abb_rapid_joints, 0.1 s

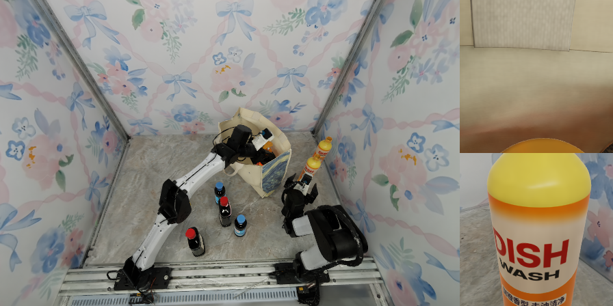R joints 9 89 12 69 43 5, 336 -371 138, 81 -57 -11, -58 -82 1, 87. L joints -42 144 141 -25 26 13, 446 -212 218, 27 -86 -43, -95 -31 1, 34. Camera -90 -32 918, 61 -1 -80, -3 -100 -1
T_ROB_R: MoveAbsJ [9.1,89.5,12.0,69.4,43.4,5.3], vmax, fine, tool0;
T_ROB_R: g_MoveTo 86.6;
T_ROB_L: MoveAbsJ [-42.5,144.3,141.2,-25.4,25.8,13.3], vmax, fine, tool0;
T_ROB_L: g_MoveTo 33.9;

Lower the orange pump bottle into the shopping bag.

T_ROB_R: g_MoveTo 87.6;
T_ROB_L: MoveAbsJ [-42.8,144.0,139.0,-25.8,26.1,14.1], vmax, fine, tool0;
T_ROB_L: g_MoveTo 0.0;
